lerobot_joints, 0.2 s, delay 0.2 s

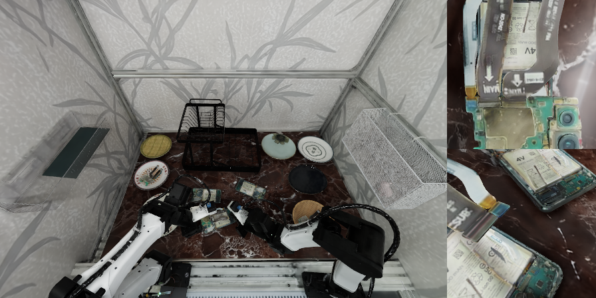R joints 60 108 32 44 3 1, 221 57 22, 47 70 -53, 83 -55 1, 0. L joints -17 58 33 -47 22 46, 169 186 76, 15 -43 -89, -92 -39 3, 60. Camera -42 80 795, 64 4 -77, 6 -100 0
{"right_j1.pos": 59.6, "right_j2.pos": 107.9, "right_j3.pos": 31.8, "right_j4.pos": 44.1, "right_j5.pos": 3.0, "right_j6.pos": 1.1, "right_grip.pos": 0, "left_j1.pos": -16.9, "left_j2.pos": 58.4, "left_j3.pos": 33.0, "left_j4.pos": -47.4, "left_j5.pos": 21.8, "left_j6.pos": 45.8, "left_grip.pos": 63}

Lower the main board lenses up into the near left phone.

{"right_j1.pos": 59.6, "right_j2.pos": 110.5, "right_j3.pos": 30.9, "right_j4.pos": 48.6, "right_j5.pos": 3.2, "right_j6.pos": 1.5, "right_grip.pos": 0, "left_j1.pos": -19.9, "left_j2.pos": 63.4, "left_j3.pos": 29.2, "left_j4.pos": -37.0, "left_j5.pos": 19.7, "left_j6.pos": 43.0, "left_grip.pos": 56}
